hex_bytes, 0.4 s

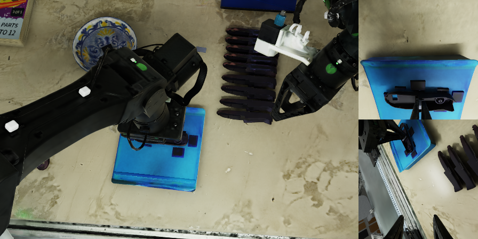R 135 722 251, -56 76 -33, 51 63 59, 39. L -67 809 240, 7 100 0, 99 -7 -16, 0. Camera 860, -4 95 31, 100 4 0

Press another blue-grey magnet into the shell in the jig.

8008008008008008009747F47FC86D8087F6806FFF
